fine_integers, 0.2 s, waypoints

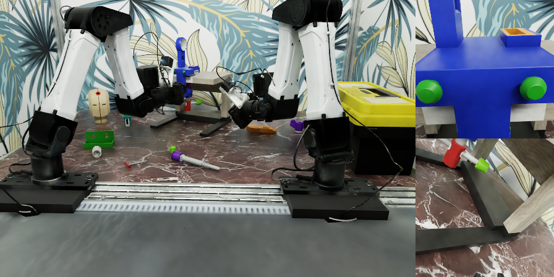R 390 -111 88, 83 51 -25, 55 -66 51, 12. L 458 63 149, 91 -42 4, -42 -91 0, 26. Camera -658 -73 354, 95 4 -32, 4 -100 0
38995,-11146,8789,21066,13022,19232,1164,45781,6279,14866,19408,-4243,20197,2598

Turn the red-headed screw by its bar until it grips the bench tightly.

41086,-9197,9989,17888,15349,19448,1086,45986,6168,14775,19477,-4266,20121,0
